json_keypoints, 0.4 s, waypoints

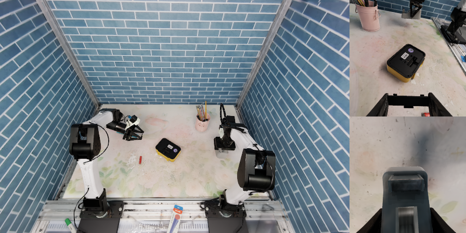R 303 -334 94, 13 0 -99, -4 -100 -1, 61. L 364 149 146, -13 -90 -42, -98 5 20, 52. Camera -135 -42 899, 65 -1 -76, -1 -100 1
{"right": {"points": [287.7, -333.9, 213.1, 304.9, -293.0, 94.4, 301.6, -374.4, 93.8]}, "left": {"points": [379.4, 256.4, 196.1, 328.6, 150.3, 153.1, 398.6, 146.8, 138.5]}}

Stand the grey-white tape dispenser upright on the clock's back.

{"right": {"points": [232.4, -165.5, 238.3, 266.5, -149.0, 120.6, 244.5, -204.7, 121.7]}, "left": {"points": [379.1, 256.4, 196.1, 330.5, 150.2, 152.7, 396.2, 146.9, 139.1]}}
